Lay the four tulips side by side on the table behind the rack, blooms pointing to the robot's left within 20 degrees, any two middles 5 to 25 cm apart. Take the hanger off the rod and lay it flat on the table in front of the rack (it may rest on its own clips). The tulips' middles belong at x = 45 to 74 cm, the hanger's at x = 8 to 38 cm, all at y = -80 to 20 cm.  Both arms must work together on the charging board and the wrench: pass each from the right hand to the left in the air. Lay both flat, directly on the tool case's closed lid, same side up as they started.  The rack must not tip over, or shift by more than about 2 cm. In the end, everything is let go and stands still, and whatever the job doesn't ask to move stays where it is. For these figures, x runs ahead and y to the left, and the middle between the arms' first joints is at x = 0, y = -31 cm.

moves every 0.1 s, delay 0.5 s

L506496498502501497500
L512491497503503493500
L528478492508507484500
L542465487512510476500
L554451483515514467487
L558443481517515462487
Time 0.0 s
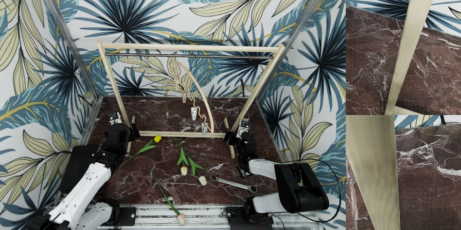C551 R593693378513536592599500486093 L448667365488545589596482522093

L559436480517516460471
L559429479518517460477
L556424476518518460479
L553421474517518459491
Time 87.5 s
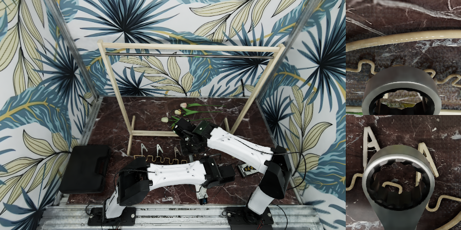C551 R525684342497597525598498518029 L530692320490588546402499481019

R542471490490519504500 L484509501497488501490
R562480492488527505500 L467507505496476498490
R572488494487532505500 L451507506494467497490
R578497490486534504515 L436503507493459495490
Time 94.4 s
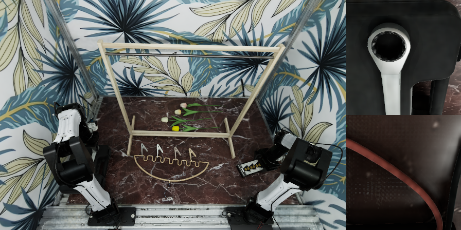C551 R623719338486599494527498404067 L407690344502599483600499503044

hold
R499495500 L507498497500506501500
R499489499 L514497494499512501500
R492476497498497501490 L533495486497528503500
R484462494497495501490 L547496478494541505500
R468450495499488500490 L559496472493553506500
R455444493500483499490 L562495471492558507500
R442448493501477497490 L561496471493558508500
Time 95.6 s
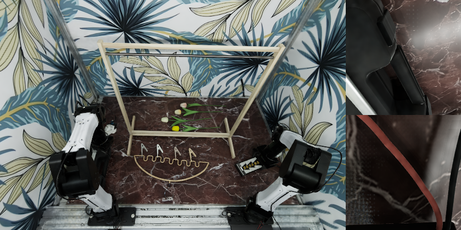C551 R616711339486599493536498407067 L426686340489598486591505460044

R436469504512470491490 L556499471497556511523
R435470508514469491490 L556498471498557511513
R435470510515469492490 L556497472499558512500
R435472513516470492490 L560495475501558513500
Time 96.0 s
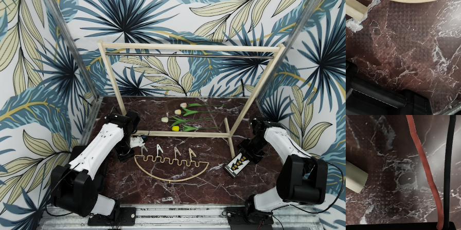C551 R593699339491599494565501424067 L450683333477597497548509413063

R434476515516470492490 L565495479502559514500
R437480513516472492490 L568495483503558515500
R438480514516473493490 L570494487504556515500
R454482513514480495490 L572492494505553515500
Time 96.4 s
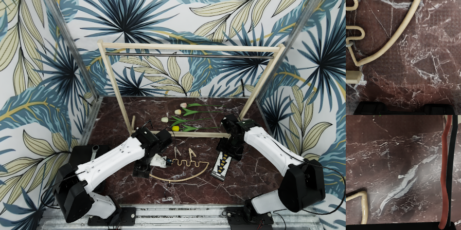C551 R567692340498600502590503456067 L473682323474596514486511402092

R467484512512486497490 L573492499505551516500
R487488510508493498490 L570493503506545516500
R496489510507497499490 L566495504506541516500
R500490511506499500490 L549499503505529513500
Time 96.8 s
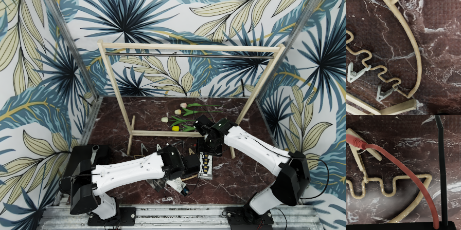C551 R543686341500599514600501491067 L496679313481593532430510429092

R500490510505500500490 L534502503503519510500
R500490509505500500490 L514506503502511509500
R500490509505500500490 L503507503501506509500
R501492508504500500490 L497510502501504509500
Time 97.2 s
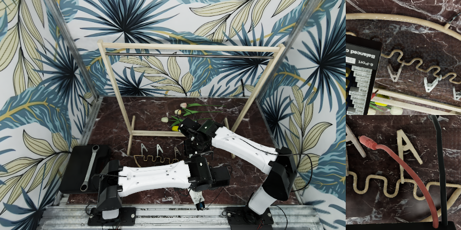C551 R531685341500598520600499506067 L522674311494590544405507471092

R501495505 L497511501501503508500
R501497503 L498512501501502507500
R501498502 L498512501501502507500
R501498502 L498511501500502506500
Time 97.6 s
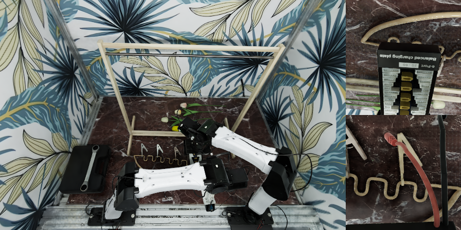C551 R531684342500598522600499506067 L534672312500588547401506489092

L498507501500501505500
L498503500
hold
hold
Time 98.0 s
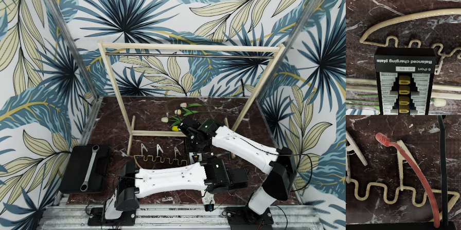C551 R531683343500597524600498507067 L534672312499588548400503491092

hold
hold
L501499500
L501499500
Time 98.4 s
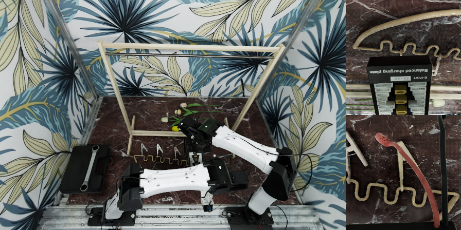C551 R531683343500597524600498507067 L533675312495588548400498492092

hold
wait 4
L507506505500500497500
L513512509501501494500
L513526518501500494500
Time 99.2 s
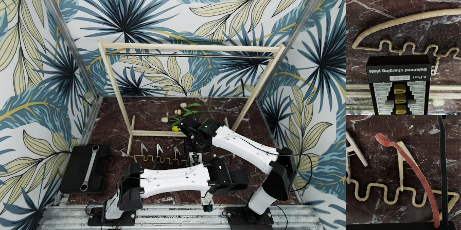C551 R531683343500597524600498507067 L533674312495588548400498492092

L510539526501500495500
L503537529500499497500
L501532527500499497500
L501519517500500497500
L500512509500500498500
L499505505
L498502504
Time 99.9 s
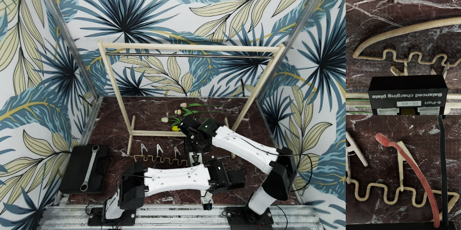C551 R531683343500597524600498507067 L535684316495588548400498493092

L497501503500500499488
L498500504500500499488
L498499504500500499493
L498499504
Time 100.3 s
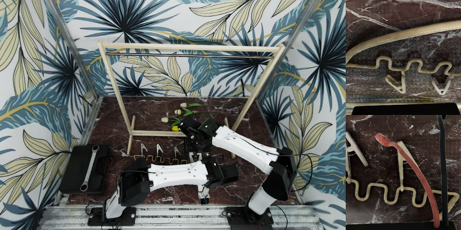C551 R531682343500597524600498507067 L534691320494588548400498492092

L497499504
L498499503
L498498501500499499460
L500495500500500498460
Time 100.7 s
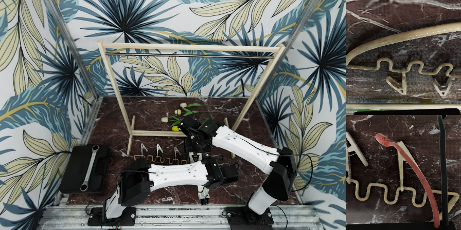C551 R531682343500597524600498507067 L534691320494588548400498492081

L500495500500500498460
L500495500500500498460
L501495500500499498460
L501496500
